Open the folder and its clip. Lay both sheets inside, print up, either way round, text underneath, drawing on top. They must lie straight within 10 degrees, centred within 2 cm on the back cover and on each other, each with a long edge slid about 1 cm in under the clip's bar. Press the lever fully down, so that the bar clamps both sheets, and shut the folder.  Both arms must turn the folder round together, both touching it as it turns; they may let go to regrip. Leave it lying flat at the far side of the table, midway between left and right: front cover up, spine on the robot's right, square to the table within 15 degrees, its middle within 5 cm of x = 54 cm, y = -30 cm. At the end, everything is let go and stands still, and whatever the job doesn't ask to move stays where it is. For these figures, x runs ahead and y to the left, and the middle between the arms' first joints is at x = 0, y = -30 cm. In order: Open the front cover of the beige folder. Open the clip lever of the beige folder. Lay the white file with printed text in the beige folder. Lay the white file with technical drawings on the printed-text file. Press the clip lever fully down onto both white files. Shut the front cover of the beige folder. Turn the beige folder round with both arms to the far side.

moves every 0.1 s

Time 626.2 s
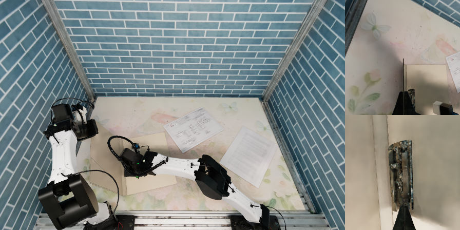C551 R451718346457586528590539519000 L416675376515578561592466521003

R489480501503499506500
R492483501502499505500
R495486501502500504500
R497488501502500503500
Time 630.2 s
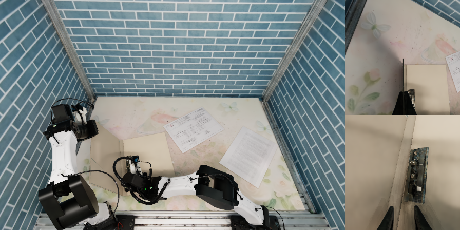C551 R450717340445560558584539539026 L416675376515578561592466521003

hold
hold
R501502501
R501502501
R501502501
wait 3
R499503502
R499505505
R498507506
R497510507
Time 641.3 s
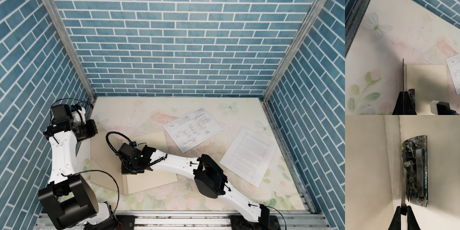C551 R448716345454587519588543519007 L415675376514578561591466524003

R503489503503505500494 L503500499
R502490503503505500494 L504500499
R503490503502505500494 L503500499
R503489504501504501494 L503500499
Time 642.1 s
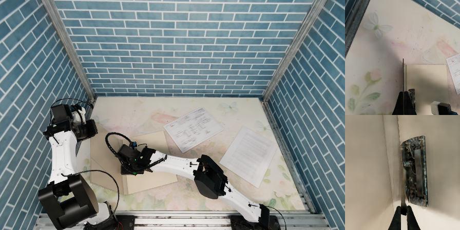C551 R448716345454586521589543516007 L415675376514578561591466523003

R502492503 L503500500
R502492503 L503500500
R502492503 L503500500
R502493503 L502500500
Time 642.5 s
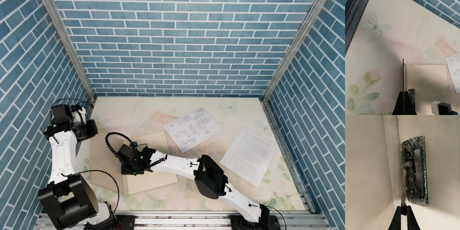C551 R448716345455587521589543515007 L415675376515578561591465523003

R500493503
R499494503
R498494502
R498494502
R497494502
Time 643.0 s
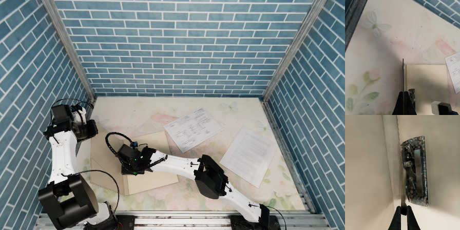C551 R449715345455587521589542515007 L416675376515578560591465523003

R497495502
R497495502
R497495502
R497495501503499501508
R497496501504499502500
R497496502504499502500
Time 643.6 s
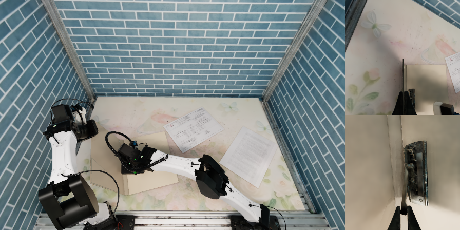C551 R448712346454586524589543518009 L416675376515578560591465522003

R498501502503501502508
R501513496
R502518493497501498500
R503520491495501497500
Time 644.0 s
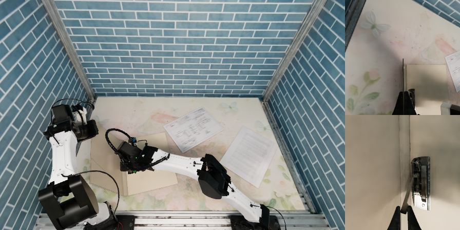C551 R447709348452582529587544521009 L416675375516578560591465521003

R504521490494501497500
R504521490494501497500
R504521490494501497500
R504520490494501497500
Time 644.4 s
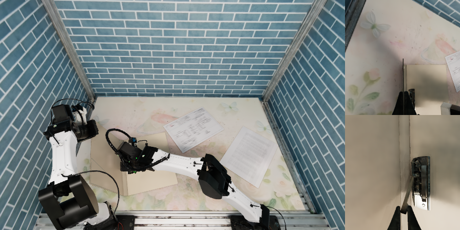C551 R447709348451582529587545520009 L416675375516578560591465521003

R504519491495500497500
R503518492496500497500
R503515495497500497500
R502510498
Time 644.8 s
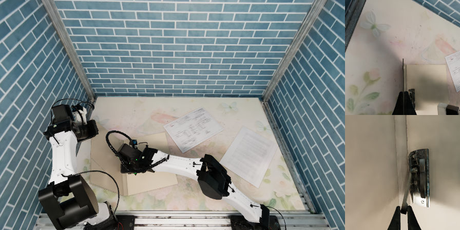C551 R448711346452584527588545518008 L416675375516578560591465521003

R501509499
R502509500
R502509500
R502509500
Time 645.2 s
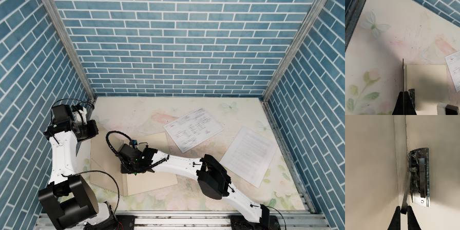C551 R448712346452584526588545518008 L416675375516578560591465521003

R501507500
R501505501
R500502503
R500498505
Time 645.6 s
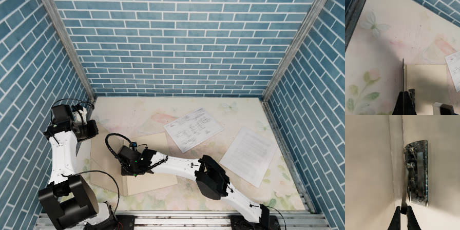C551 R448714344454586524589543518008 L416675375516578560591465521003

R500495506
R499495506
R499495505
R499495504
R499495504
R499495504
R498495503
R498495503 L498500501
R498496502502500501514
R499496502502500501514
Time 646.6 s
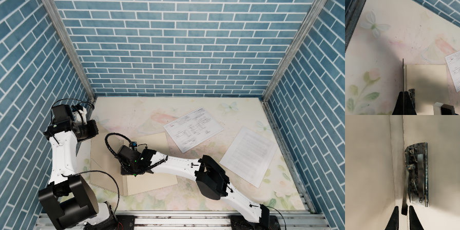C551 R448714345454585526589543518017 L416675375516578560591465521003

R499498501501500501509
R501500498
R502501497
R502501497
R502501497
R502501497
R502501497
R502501497
R502501497
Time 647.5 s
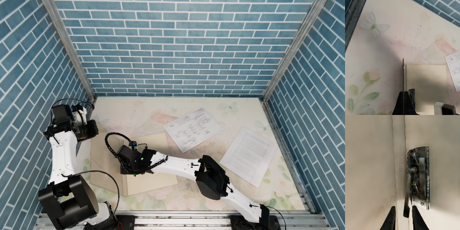C551 R447714346453584527588543518021 L416675375516578560591465521003

R502500498
R501499499
R501498499
R501498499
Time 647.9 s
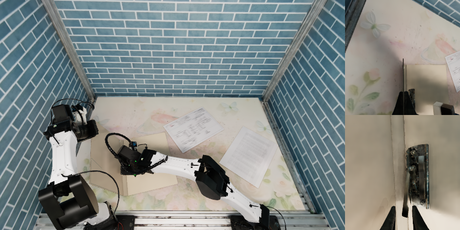C551 R448714345453585526588543518021 L416675375516578560591465521003

R501498500
R500497500
R500496500
R500496500
R500497500
R500496500
R500496501
R500496500
R499497500
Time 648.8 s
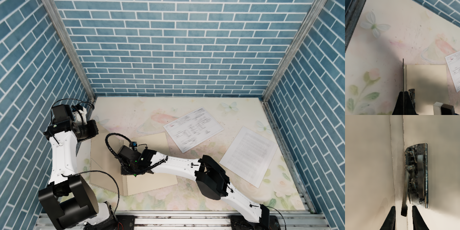C551 R448714345454585526588543518021 L416675375516578560591465521003

hold
hold
hold
R501499495506496501500
R503497490512491502500
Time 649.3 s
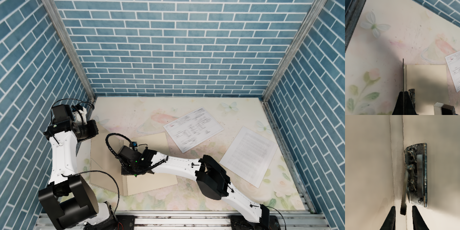C551 R449714345454585526588542520021 L416675375516578560591465521003

R504496488518492504500
R499493487522493507500 L498500501
R492494488523499511500 L498500501
R489496492522504513500 L497500501
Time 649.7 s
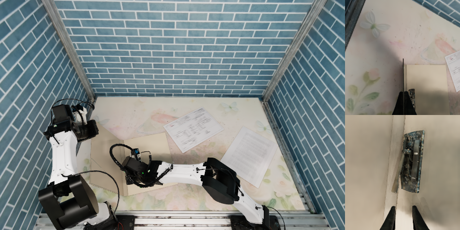C551 R453716338451579535586539533021 L416675375516578560591465521003

R488495500517507513500 L497500501
R489495504514508512500 L497500501
R490494507512508511500 L498500501
R492496505510508510500 L498500501
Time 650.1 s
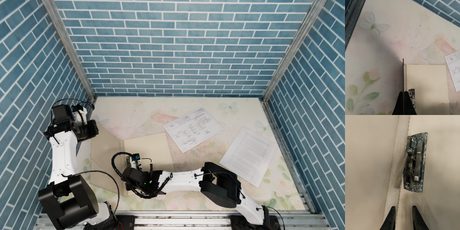C551 R452717337447571546585540535021 L416675375516578560591465521003

R493499503508507509500 L497500501
R493502502507506508500 L497500501
R495505502506506506500 L497500501
R496505502505505505500 L498500501
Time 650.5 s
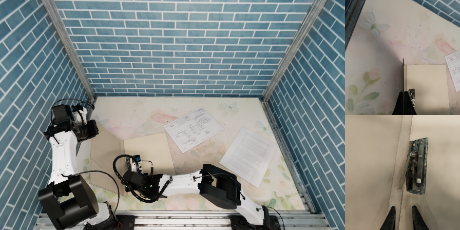C551 R451716337445566552584542534021 L416675375516578560591465521003

R497507501504504504500 L498500501
R498508501502503502500 L497500501
R498509501502503502500 L497500501
R498508501501503501500 L497500501
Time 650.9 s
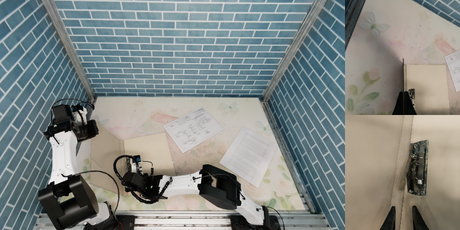C551 R451716337445564554583543534021 L416675375516578560591465521003

R498508500501503501500 L497500501
R499510500 L497500501
R499510499 L498500501
R500511500 L497500501
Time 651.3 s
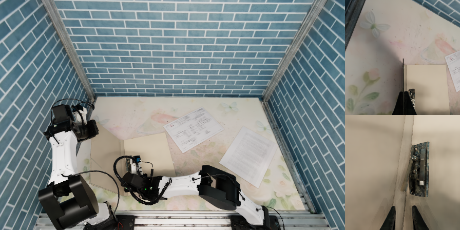C551 R450716337445562555583545533021 L416675375516578560591465521003

R501510500 L497500501
R501505500 L497500501
L498500501
L498500501
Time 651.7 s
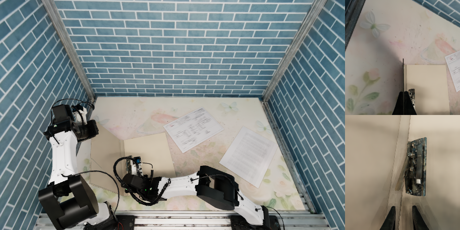C551 R451718337446563555584544532021 L416675375516578560591465521003

L498500501
R499500501500499501479 L497500501
R498501501500500500479 L497500501
R497503502500500500492 L497500501
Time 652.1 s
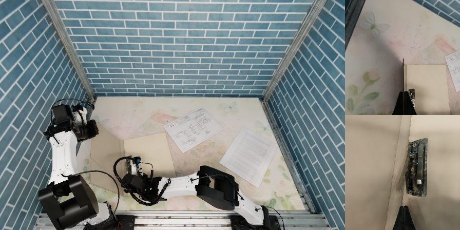C551 R450718337446563555584544532000 L416675375516578560591465521003

R497504503 L498500501
R496503506 L497500501
R495500508 L497500501
R495497512 L498500501
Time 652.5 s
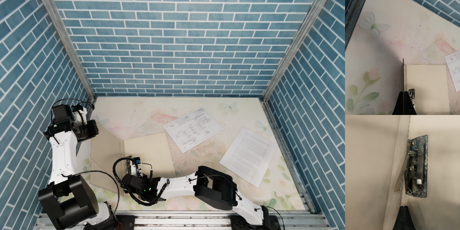C551 R449720338446563555584544532000 L416675375516578560591465521003

R495497513 L498500501
R496496514 L497500501
R497496516 L497500501
R497495515 L498500501
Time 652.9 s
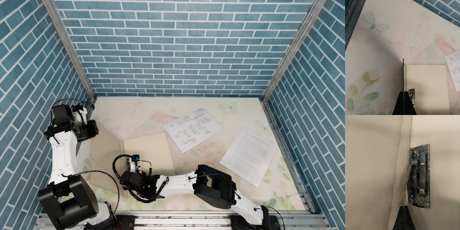C551 R448718341445562557584545531000 L416675375516578560591465521003

R497494513 L498500501
R498492512499497498500 L497500501
R498491512499497497500 L497500501
R498489514499497497500 L497500501
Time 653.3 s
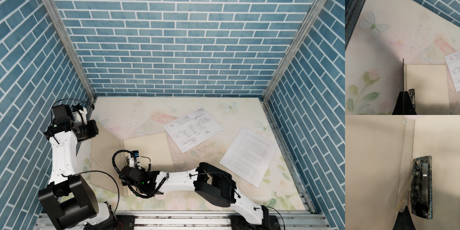C551 R447715345445561557583545532000 L416675375516578560591465521003

R498487515499497497500 L497500501
R498489517499497497500 L498500501
R499491517498497497500 L497500501
R498494519498497497500 L497500501
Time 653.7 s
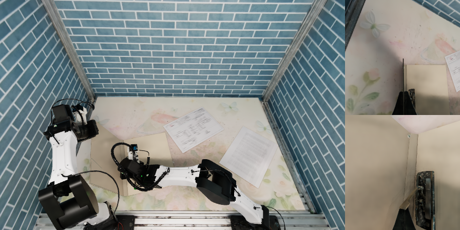C551 R445709350445560557583546532000 L416675375516578560591465521003

R498498519498497497500 L497500501
R497502520498497496500 L497500501
R498505519498497496500 L497500501
R498506518498497496500 L497500501
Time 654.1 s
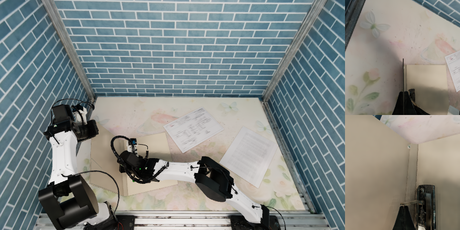C551 R444708356445561557583546531000 L416675375516578560591465521003

R499507516498497497500 L498500501
R499507514499497497500 L497500501
R499506508499497497500 L497500501
R499506507499497497500 L497500501
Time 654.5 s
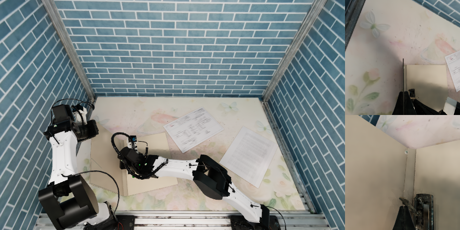C551 R443710360446561558584545531000 L416675375516578560591465521003

R499506506498497498500 L498500501
R499506508498497498500 L498500501
R500506510498497498500 L497500501
R500506510499497498500 L497500501
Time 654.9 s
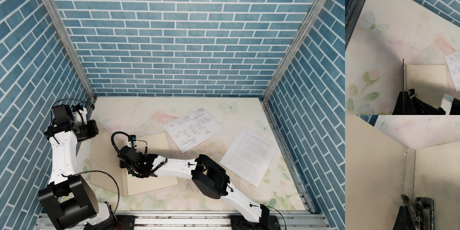C551 R443711362446562557584545532000 L416675375516578560591465521003

R500504507499497498500 L497500501
R500503504499497498500 L498500501
R500501502499497499500 L498500501
R500501502499497499500 L497500501
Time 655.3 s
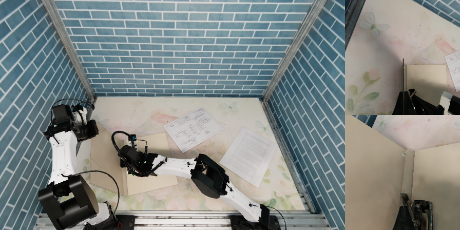C551 R443712363446562557584544532000 L416675375516578560591465521003

R500501502498497499500 L497500501
L497500501
L498500501
L497500501
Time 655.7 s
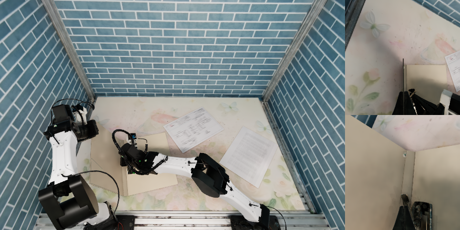C551 R443712364445563555583544533000 L416675375516578560591465521003

R500502499 L497500501
L498500501
L497500501
L497500501
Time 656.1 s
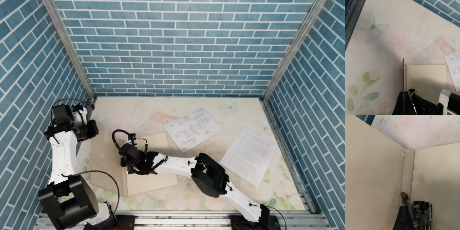C551 R443712364445563554583544533000 L416675375516578560591465521003

L498500501
L498500501
R505494496501501500540 L497500501
R511489492501501500540 L497499501
R522482490501501500540 L497499501
R530469490501501502540 L498499501
